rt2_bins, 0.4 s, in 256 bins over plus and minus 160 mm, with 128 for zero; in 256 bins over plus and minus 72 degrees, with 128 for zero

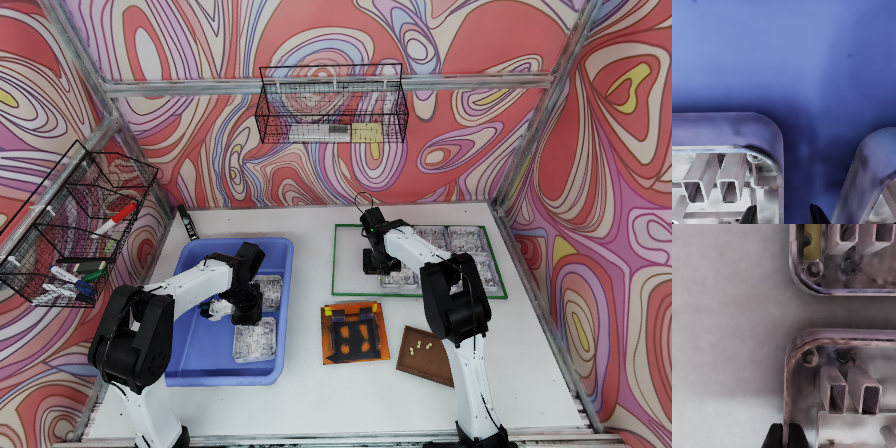R 464 -155 30, 25 -2 -97, -5 -100 1, 2. L 322 188 30, 2 -5 -100, 100 9 1, 26. Camera -100 -44 873, 66 1 -75, -1 -100 -3

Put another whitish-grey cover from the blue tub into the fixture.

0 127 128 126 128 128 128 255 128 128 125 128 129 128 255
